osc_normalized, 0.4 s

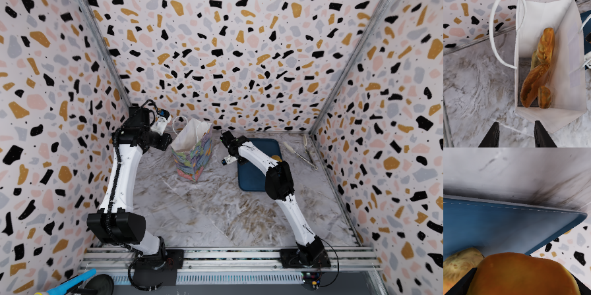R 507 -84 70, 50 -38 -78, 84 44 32, 75. L 392 280 318, 64 -23 -73, -38 -93 -4, 34. Camera -133 64 896, 64 -2 -77, -1 -100 2

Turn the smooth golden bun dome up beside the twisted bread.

[0.016, -0.014, -0.086, -0.021, 0.007, 0.012, -0.39, 0.000, 0.000, 0.000, 0.000, 0.000, 0.000, 0.30]
